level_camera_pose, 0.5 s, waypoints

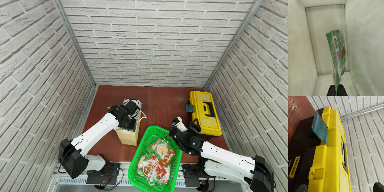R 322 688 334, 52 14 84, 33 -94 -4, 77. L -81 720 324, 11 98 19, 97 -7 -22, 3. Camera 890, 1 78 63, 100 -2 0
R580672334552514584533406496077 L480680331511598519597493478003

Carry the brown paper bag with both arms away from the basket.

R580672334552514584532405496076 L481684332513598516597491478000
